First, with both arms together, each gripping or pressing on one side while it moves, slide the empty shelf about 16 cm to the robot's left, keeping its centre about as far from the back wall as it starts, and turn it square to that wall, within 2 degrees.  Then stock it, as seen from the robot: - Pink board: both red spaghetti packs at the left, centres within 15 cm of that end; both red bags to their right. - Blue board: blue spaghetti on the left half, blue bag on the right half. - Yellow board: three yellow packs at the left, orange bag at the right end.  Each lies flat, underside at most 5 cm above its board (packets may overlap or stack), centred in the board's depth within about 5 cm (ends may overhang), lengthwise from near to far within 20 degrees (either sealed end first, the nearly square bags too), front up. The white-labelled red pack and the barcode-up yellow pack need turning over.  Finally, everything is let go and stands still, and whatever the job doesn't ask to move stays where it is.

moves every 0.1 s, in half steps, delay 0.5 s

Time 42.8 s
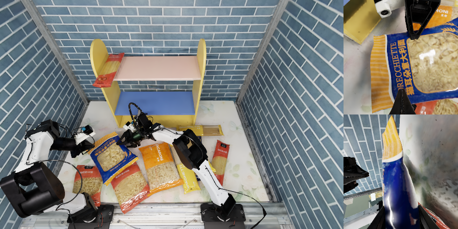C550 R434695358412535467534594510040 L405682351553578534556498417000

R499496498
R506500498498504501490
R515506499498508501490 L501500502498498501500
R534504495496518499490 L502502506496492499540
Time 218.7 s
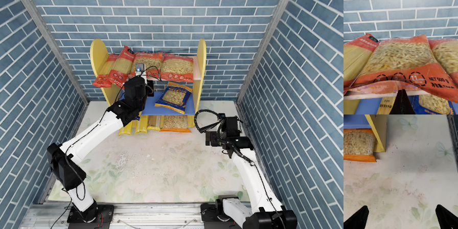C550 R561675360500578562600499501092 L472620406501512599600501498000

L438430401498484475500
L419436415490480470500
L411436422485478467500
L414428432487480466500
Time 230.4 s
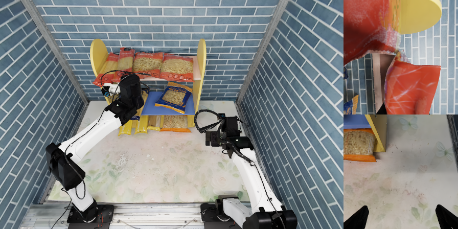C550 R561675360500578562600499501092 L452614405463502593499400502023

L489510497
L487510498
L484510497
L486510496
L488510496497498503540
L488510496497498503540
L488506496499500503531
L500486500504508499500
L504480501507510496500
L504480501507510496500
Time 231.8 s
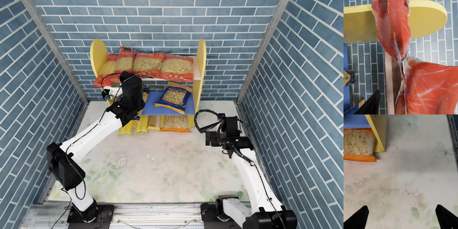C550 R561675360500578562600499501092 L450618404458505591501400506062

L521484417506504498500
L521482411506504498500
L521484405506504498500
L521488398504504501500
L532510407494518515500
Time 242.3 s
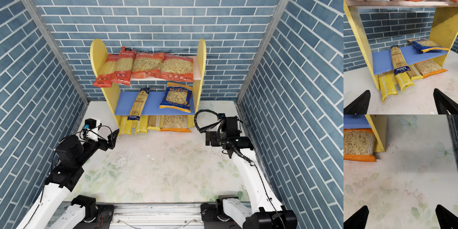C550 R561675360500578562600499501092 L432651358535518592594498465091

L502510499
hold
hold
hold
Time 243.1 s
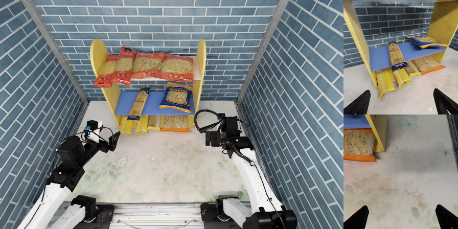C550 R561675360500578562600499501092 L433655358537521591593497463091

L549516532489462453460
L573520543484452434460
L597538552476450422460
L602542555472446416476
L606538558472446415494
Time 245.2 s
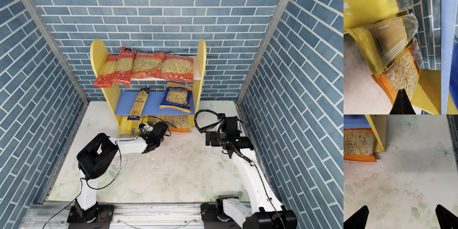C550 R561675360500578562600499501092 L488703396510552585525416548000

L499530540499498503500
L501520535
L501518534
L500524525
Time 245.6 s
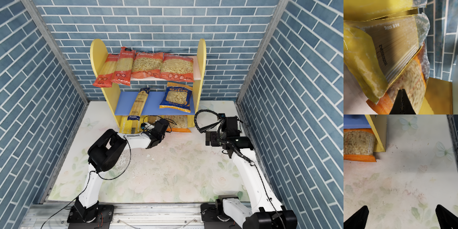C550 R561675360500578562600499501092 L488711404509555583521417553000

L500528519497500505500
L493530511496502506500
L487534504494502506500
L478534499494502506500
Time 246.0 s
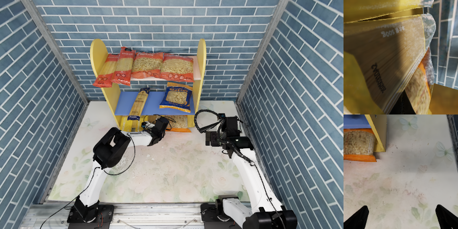C550 R561675360500578562600499501092 L488715410508555583519417553000

L470534497494500508500
L461534496492498509500
L452534495490498509500
L443534494489498510500
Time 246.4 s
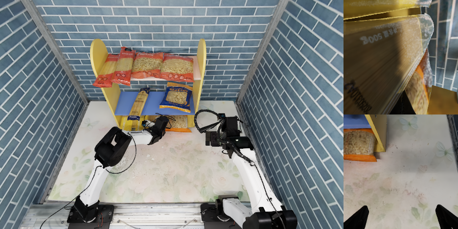C550 R561675360500578562600499501092 L488715413509554584519416552000

L435534494489496512500
L429532494488492515500
L425534495489490516500
L425534495487486517500
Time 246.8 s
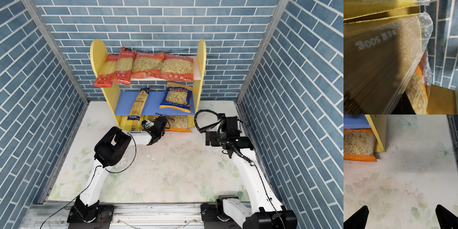C550 R561675360500578562600499501092 L488715413512552585518415550000

L425532495487484519500
L427534497485484520500
L430534498485484520500
L432534497485484520500
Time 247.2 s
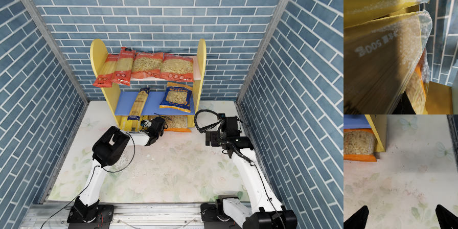C550 R561675360500578562600499501092 L487715413517550585517414548000

L432534497487484519500
L432534497487484519500
L432534497487484519500
L436534498487484519500
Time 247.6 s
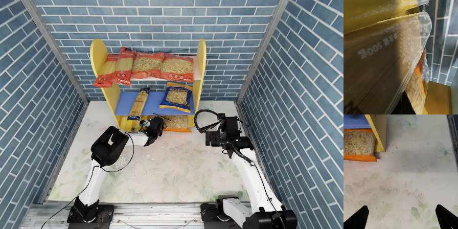C550 R561675360500578562600499501092 L486715413518550585517414548000

L440534497487484519500
L442536496487484517500
L442534496487484517500
L442534496487484517500
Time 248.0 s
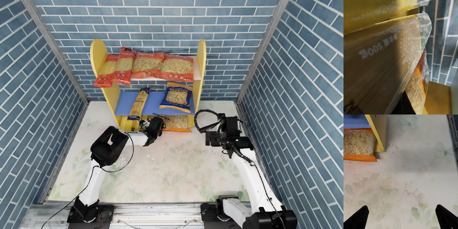C550 R561675360500578562600499501092 L486715413517550585518414548000

L442534496487484517500
L442534498487484517500
L435536496487482517500
L431538495485478520500
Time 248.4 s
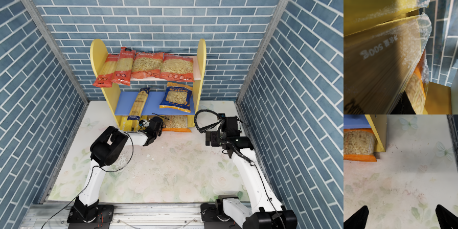C550 R561675360500578562600499501092 L485715413517551585518414548000

L423540496485474520500
L416542494484470520500
L410544494484468520500
L403546494482464521500
L401548493482464523500
L396552492482462523500
L396554490480462523500
L394556491480462523500
L398556490481466525500
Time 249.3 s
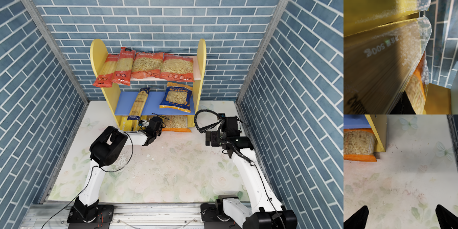C550 R561675360500578562600499501092 L484715413515551585517414549000

L399556489481468525500
L402556490479470526500
L404556490479470526500
L404556490479470526500
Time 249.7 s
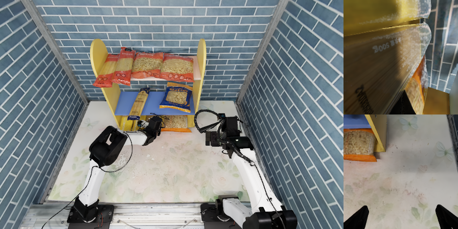C550 R561675360500578562600499501092 L482714413512551585514414550000

L406556489481470525500
L406556489482470527500
L406556489482470527500
L406556489482472527500
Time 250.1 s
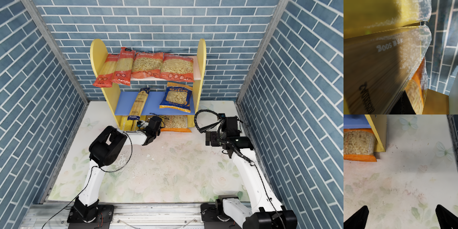C550 R561675360500578562600499501092 L481714413510552585512415550000

L406556489482472527500
L399558489479466526500
L393558489479462526500
L384560488479458526500
L376558488480452528500
L370560488478450528500
L363562488477448531500
L358564486477446531500
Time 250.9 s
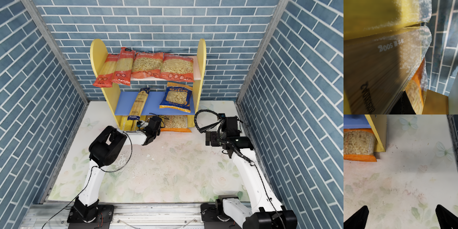C550 R561675360500578562600499501092 L481714413510552585511415551000

L352566486477444533500
L349568485475446533500
L349570485475446533500
L353572483476450535500
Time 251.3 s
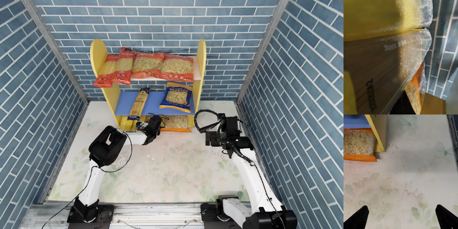C550 R561675360500578562600499501092 L480714414507552585506415552000

L353572483475454538500
L357572482475456540500
L357572482475458540500
L357572482475458540500
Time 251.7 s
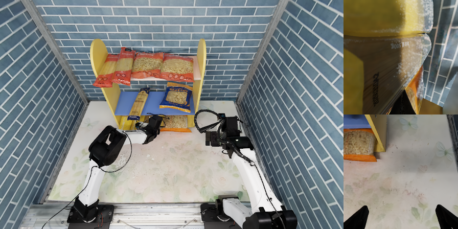C550 R561675360500578562600499501092 L478714414502553585500415553000

L359572481475458540500
L359572481475458540500
L359572481475458540500
L359572481476460542500
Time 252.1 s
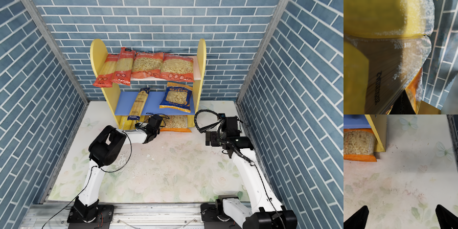C550 R561675360500578562600499501092 L477714414501553585497416553000

L359572481476460542500
L370570482478464541500
L380568483478470541500
L401564482480478540500
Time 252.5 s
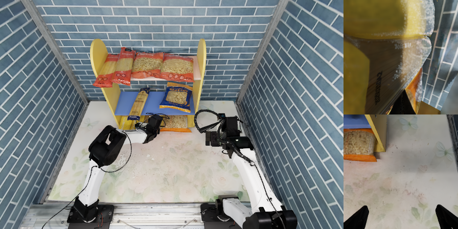C550 R561675360500578562600499501092 L477714414500554584496416554000

L420560482482488540500
L439554482483496539500
L458550480487502536500
L477546480487506532500
L494540481488512527500
L510538478489516523500
L525536475489520518500
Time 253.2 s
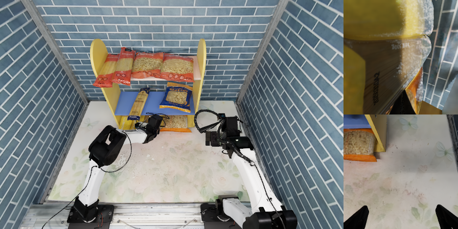C550 R561675360500578562600499501092 L477714414500553585500415553000

L527530460489520516500
L529526442487518513500
L520512420485512511500
L512498403485508511500
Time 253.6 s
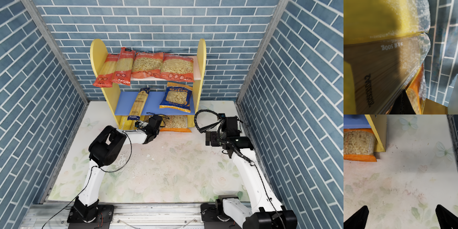C550 R561675360500578562600499501092 L477714414501552585509415552000

L506476403491506511500
L501452413496504508500
L498430418506510513500
L497418421512518517500
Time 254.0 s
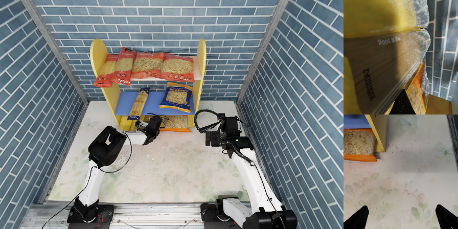C550 R561675360500578562600499501092 L478714411504553585516416552000

L485406416520532529530
L479398416527542537530
L472388421531548542520
L474380427535552543500
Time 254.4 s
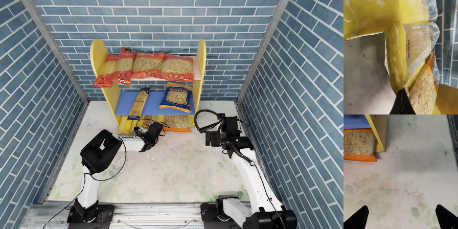C550 R561675360500578562600499501092 L477714397504559581524421556000

L471382432536554545540
L465390434537554547540
L455400439535554549540
L444408445534552552524
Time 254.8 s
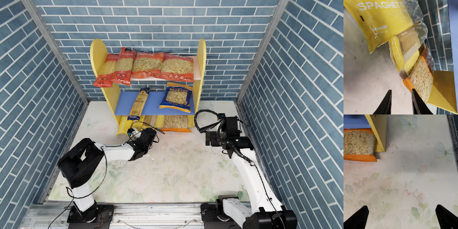C550 R561675360500578562600499501092 L471702382508555583542423547029

L436412446534552552514
L437420443535552554500
L442428446531546549500
L451434449529540543500
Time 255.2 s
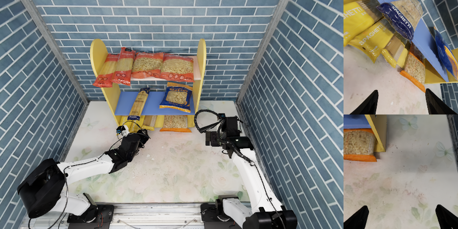C550 R561675360500578562600499501092 L462685371518544588566428522073

L471452463519530532500
L485466473513520521500
L506484485506516513500
L516486491504514507500
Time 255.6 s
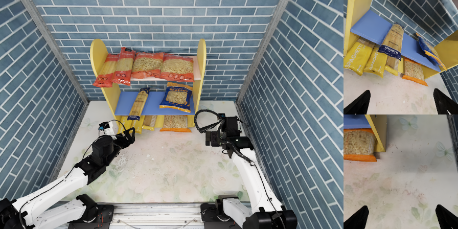C550 R561675360500578562600499501092 L445669364526530592581442496091

L517486494503512503500
L515484495504510501500
L514482497504508499500
L514480497506506498500
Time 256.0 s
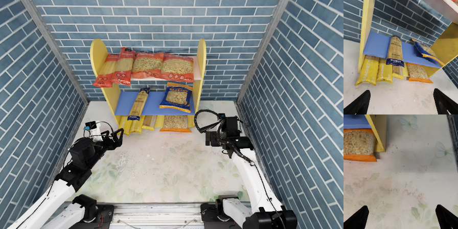C550 R561675360500578562600499501092 L436661360529524593588455484091

L512480498506506498500
L510480499506504498500
L508480499
L504480501
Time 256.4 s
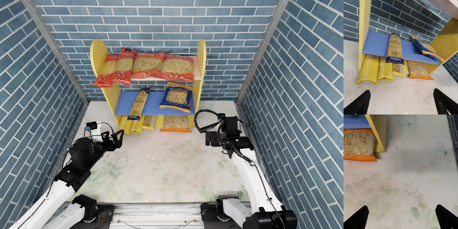C550 R561675360500578562600499501092 L436661359531525592589457482091

L504482501
L503486501
L503490501
L500494500
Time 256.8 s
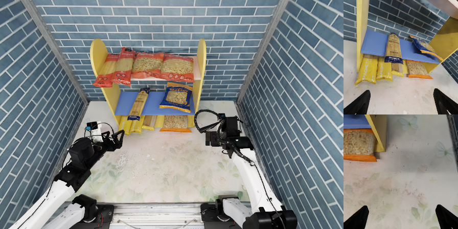C550 R561675360500578562600499501092 L437661359533525591588457480091

L500494500
L498496501
hold
hold
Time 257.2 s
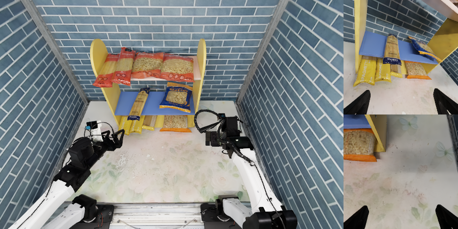C550 R561675360500578562600499501092 L438660359533524591588457479091

hold
hold
hold
hold
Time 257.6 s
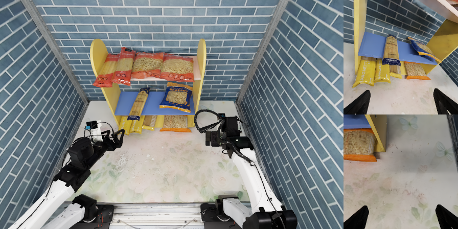C550 R561675360500578562600499501092 L438659359534523591588457478091

hold
hold
hold
hold
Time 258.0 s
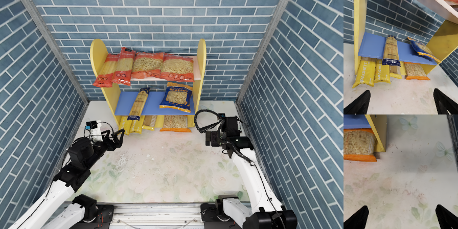C550 R561675360500578562600499501092 L438659359534522591588457478091

hold
hold
hold
hold
